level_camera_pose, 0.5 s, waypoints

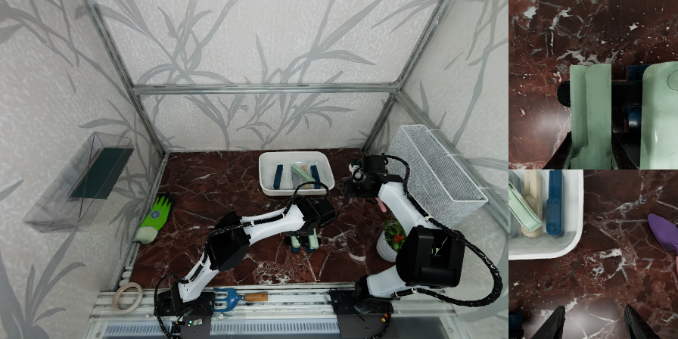R 391 734 496, -1 88 48, 100 1 1, 53. L 153 796 363, -1 95 32, 100 1 1, 30. Camera 882, -1 77 64, 100 1 0
R598684374499588548600501501053 L538699341499595532600501501030

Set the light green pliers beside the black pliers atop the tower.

R598684374499588548600501501054 L538702341498595532600502501054
